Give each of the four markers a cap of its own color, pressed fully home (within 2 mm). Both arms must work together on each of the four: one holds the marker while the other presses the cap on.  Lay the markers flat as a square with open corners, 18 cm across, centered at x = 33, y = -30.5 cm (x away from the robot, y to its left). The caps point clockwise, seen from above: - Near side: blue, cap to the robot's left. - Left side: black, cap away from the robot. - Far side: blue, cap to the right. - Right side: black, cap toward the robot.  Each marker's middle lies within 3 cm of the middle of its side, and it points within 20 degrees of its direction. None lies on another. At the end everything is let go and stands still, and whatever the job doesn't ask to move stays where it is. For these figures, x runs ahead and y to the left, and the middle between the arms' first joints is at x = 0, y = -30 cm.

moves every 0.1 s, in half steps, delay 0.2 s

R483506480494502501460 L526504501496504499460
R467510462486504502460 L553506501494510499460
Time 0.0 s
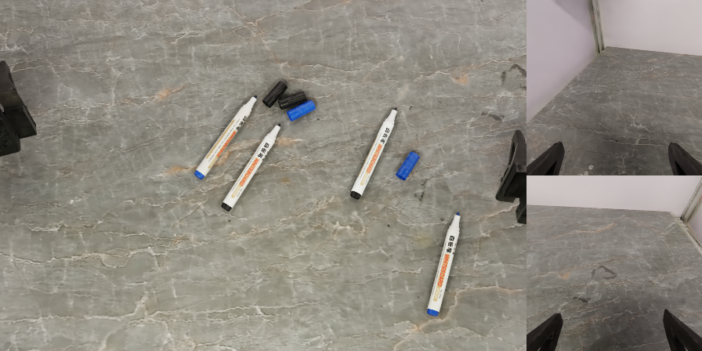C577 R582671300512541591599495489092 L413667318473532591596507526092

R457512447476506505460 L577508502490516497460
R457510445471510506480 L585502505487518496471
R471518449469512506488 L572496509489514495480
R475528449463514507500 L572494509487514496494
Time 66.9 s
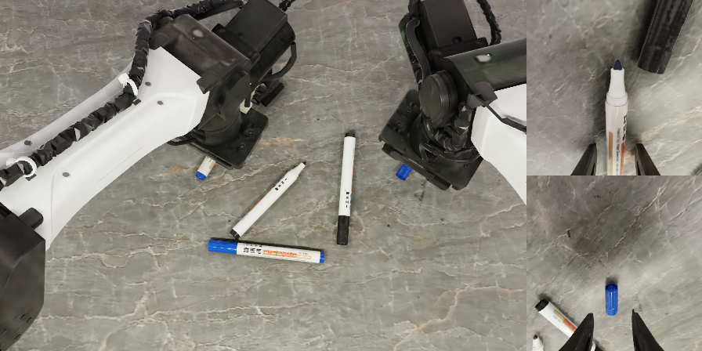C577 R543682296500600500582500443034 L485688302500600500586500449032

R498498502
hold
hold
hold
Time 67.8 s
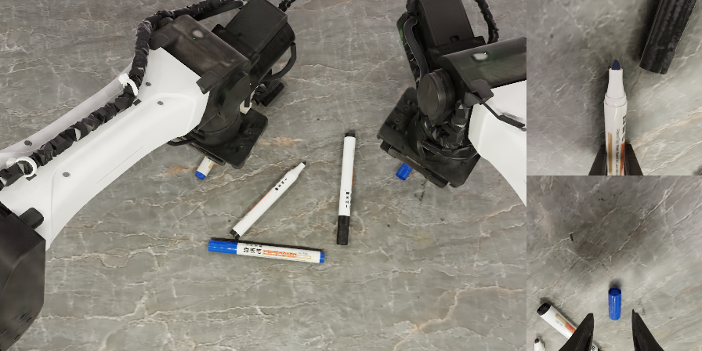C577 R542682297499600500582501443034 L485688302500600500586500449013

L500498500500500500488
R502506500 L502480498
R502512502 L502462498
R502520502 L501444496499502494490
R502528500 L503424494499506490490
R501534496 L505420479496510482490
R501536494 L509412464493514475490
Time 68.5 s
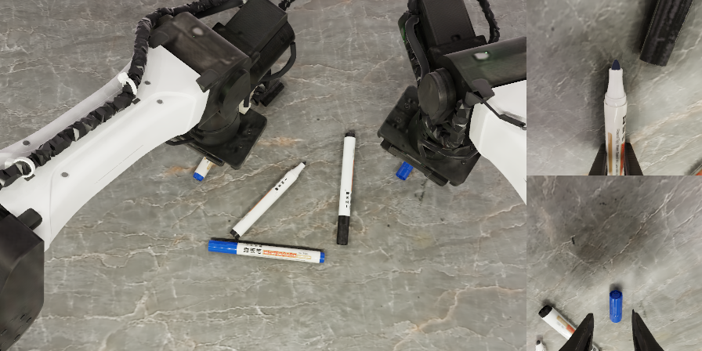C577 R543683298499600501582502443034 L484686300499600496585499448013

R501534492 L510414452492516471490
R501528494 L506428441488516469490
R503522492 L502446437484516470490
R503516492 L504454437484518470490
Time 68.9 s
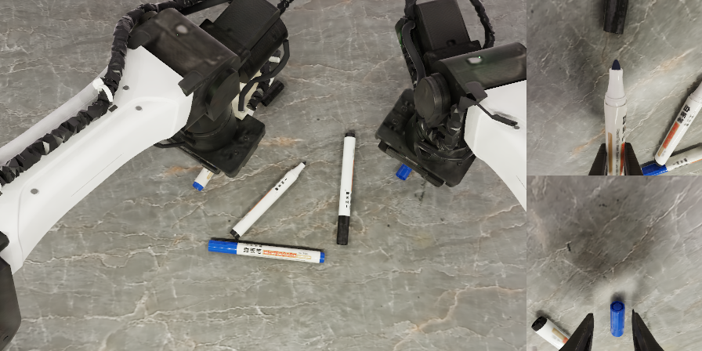C577 R543686298499600501582502443034 L485679294509599491581488443013

R503514492 L507458445484518470490
R503514490 L510456450486516468490
R503514490 L510456456485516466490
R501512490 L508456457485516466490
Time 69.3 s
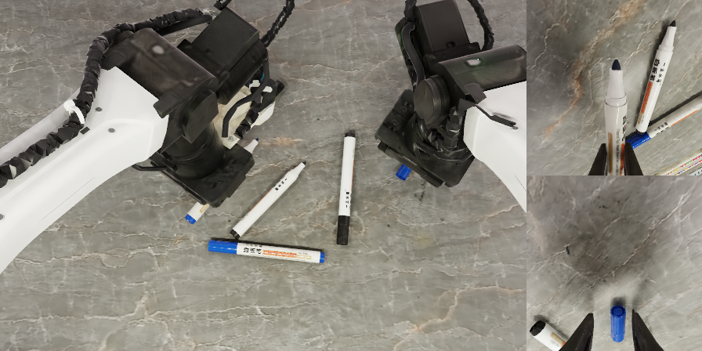C577 R543687298499600501582502443034 L485677283518596477574471439013

R501508494 L509456461485516466490
L509458461484516468490
L509458462484516468490
L507458463484516470490
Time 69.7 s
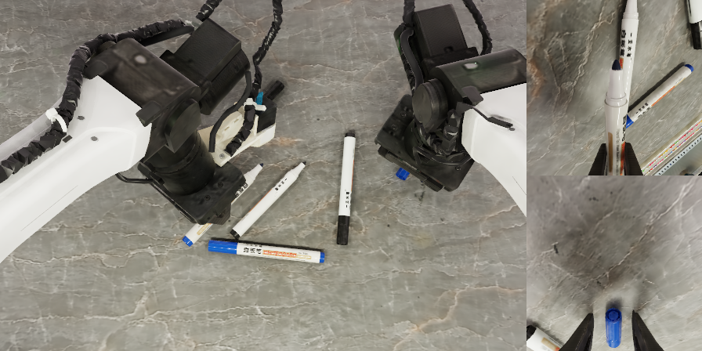C577 R543688297499600500582501443034 L485676278526591468566459438013

L504460471487512476490
L505460473489510479490
L503462475492508483490
L501464476492506485490
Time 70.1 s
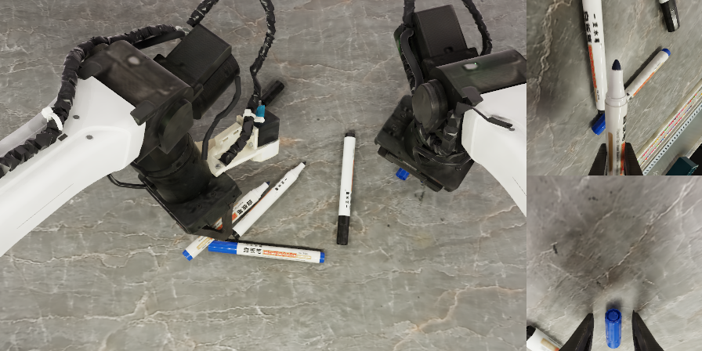C577 R543688297499600500582501443034 L486675274532586460558449437013

L501464476492504487490
L501462476494504487490
L501462478496502486490
L502462482498502488490
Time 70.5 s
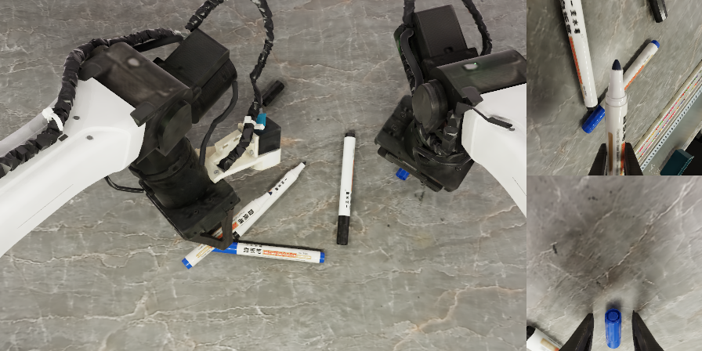C577 R543688297499600500582501443034 L486674271533583456555445438013

L502464488499502490490
L503464492501502490490
L503466492501500490490
L505466493501500492490
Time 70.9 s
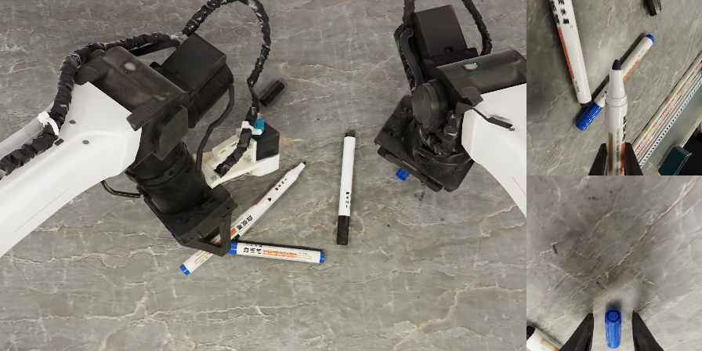C577 R543688297499600500582501443034 L486674270534582454554443438013

L503466494501500492490
L503472496501500492490
L503480496
L502492498
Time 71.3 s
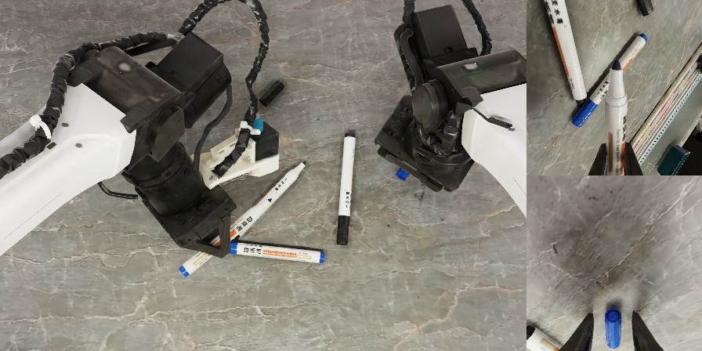C577 R543688297499600500582501443034 L486670269536582455552442438013

hold
hold
hold
R500500500500502500466
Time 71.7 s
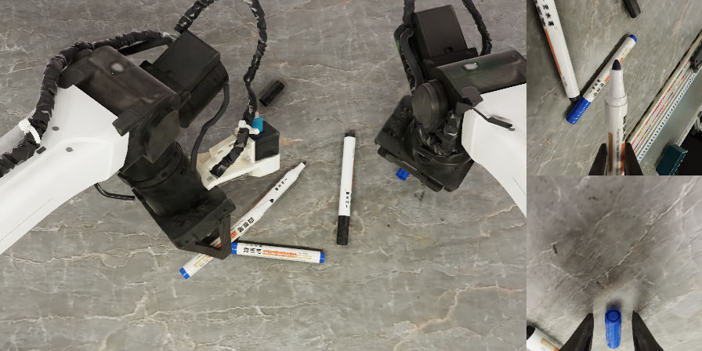C577 R543688297499600500582501443034 L486669268537581455552441438013

R500500500500502500466
R500500500500502500485
R500500500500502500488
R500500500500502500488
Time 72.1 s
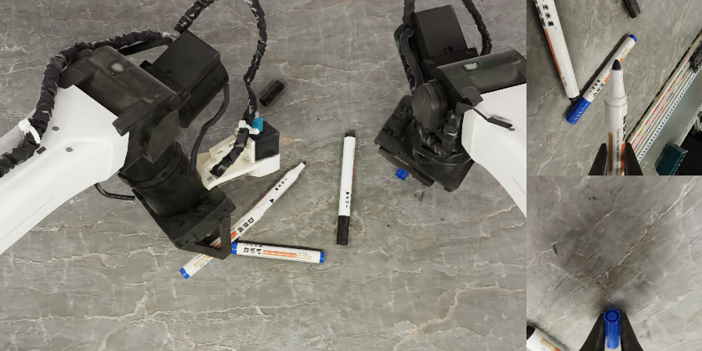C577 R543688297499600500582501443013 L486669268537581455552441438013

R500500500500500500488
R500482500 L500502502
R500464500 L500500502
R494444499505502505490 L498500500
R486424504512504513490
R466420502521510525490
R450416503533514534490
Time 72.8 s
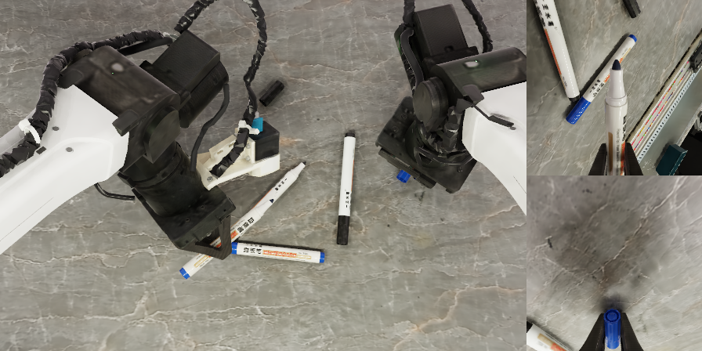C577 R542685295497600499582502442013 L486669268537581455552441438013

R437430496538516541490
R428444501540516543490
R418454509542514547490
R416454519549516548490
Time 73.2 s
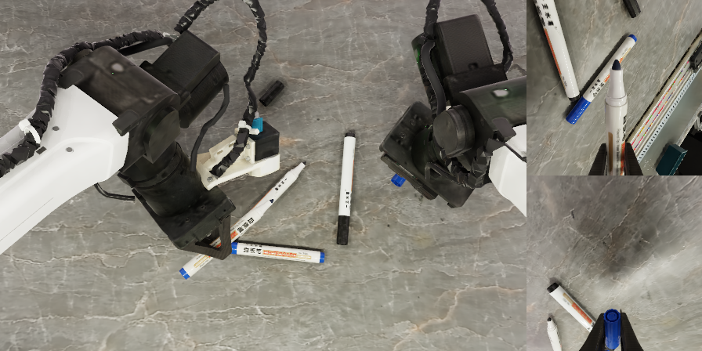C577 R536679291482598511575521437013 L486669268537581455552441438013

R421450527551516548490
R424444532555518549490
R427440540557518549490
R429438540559518549490
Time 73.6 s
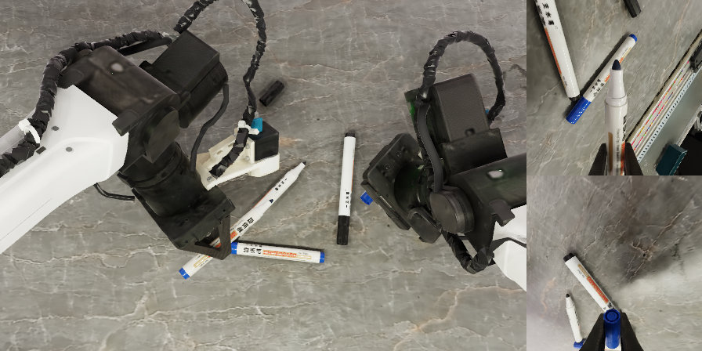C577 R528679288469591526565540436013 L486669268537581455552441438013

R433434541561516549490
R435428543565516550490
R439420544567518550490
R444414548567518548490
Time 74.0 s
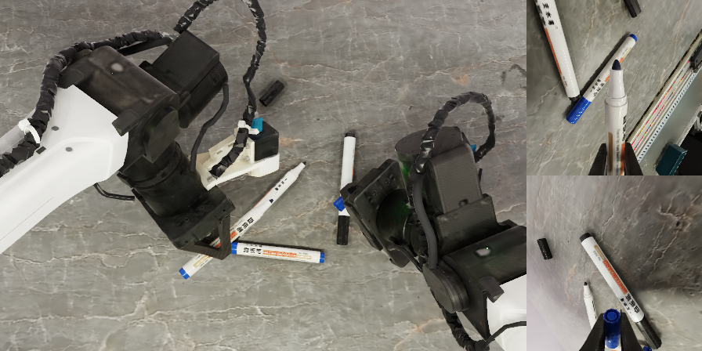C577 R521681285456577546550564441013 L486669268537581455552441438013

R454408552558514539490
R461404554555514535490
R466410547550512530490
R468424534546510526490
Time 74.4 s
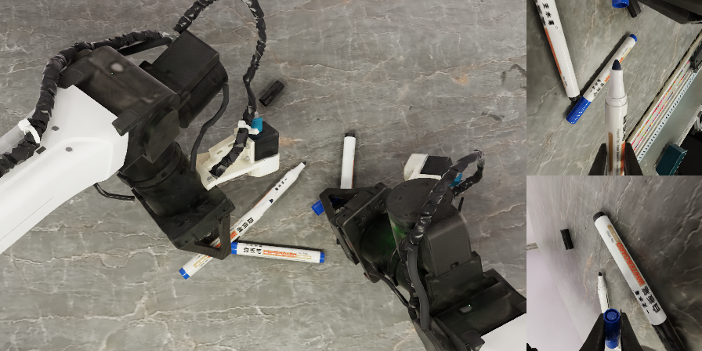C577 R515678287449561561536579451013 L486669268537581455552441438013

R471434528537508523490
R473436528533508520490
R475438525531508518490
R481442525526506515490
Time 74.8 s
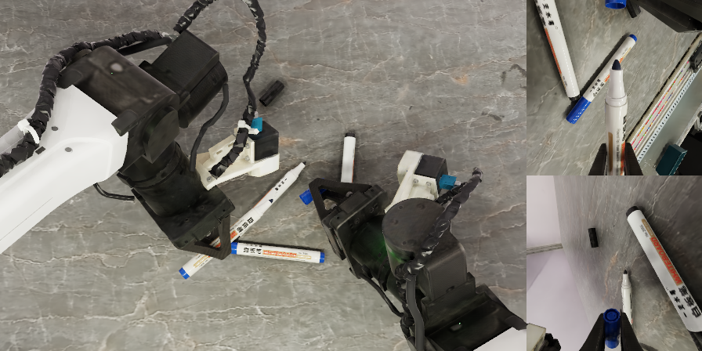C577 R512676288447553567530585457013 L486669268537581455552441438013

R487450522524506511490
R491454521519504510490
R490456519519504510490
R492458517517502508490
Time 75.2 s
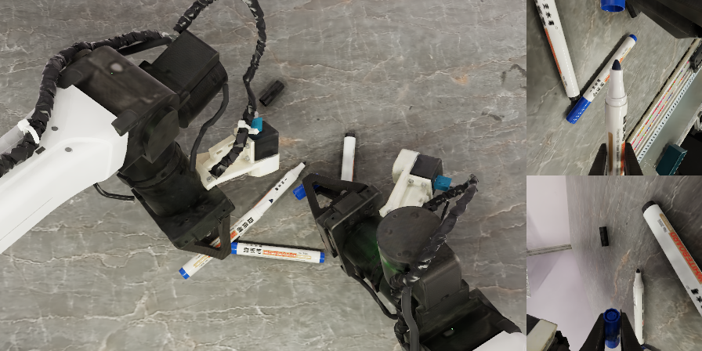C577 R511674289447548570528588460013 L486669268537581455552441438013

R492458517517502508490
R492462515515502506490
R492468513513500506490
R493474509511500505490
